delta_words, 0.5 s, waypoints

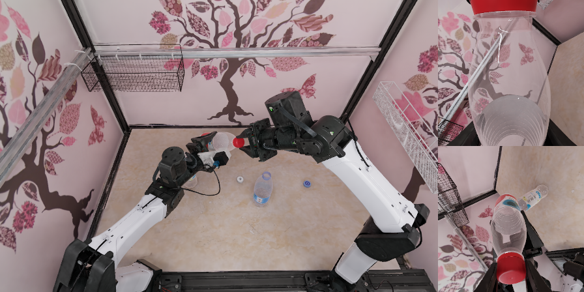R 62 481 429, -62 62 48, 26 74 -63, 31. L -10 549 486, 67 0 74, 43 82 -38, 60. Camera 874, -1 76 65, 100 1 0

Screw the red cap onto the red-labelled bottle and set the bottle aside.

R right 3 up 1 near 1 tipaway 1 close 4 L left 1 down 4 away 1 tipnear 1 ccw 1 tipleft 1 close 40
